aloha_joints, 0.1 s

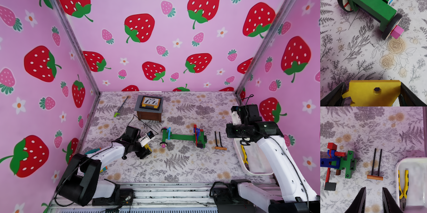R joints 3 62 66 -65 2 2, 260 -297 219, 50 -1 -87, -1 -100 0, 27. L joints -20 78 32 -14 19 32, 254 148 39, 30 -47 -83, -84 -54 0, 77. Camera -122 61 885, 64 0 -77, -1 -100 -1
[-0.356, 1.360, 0.550, -0.236, 0.339, 0.556, 0.83, 0.060, 1.085, 1.155, -1.142, 0.041, 0.039, 0.29]

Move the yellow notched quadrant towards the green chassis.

[-0.364, 1.366, 0.511, -0.187, 0.357, 0.579, 0.38, 0.060, 1.085, 1.155, -1.142, 0.041, 0.039, 0.30]
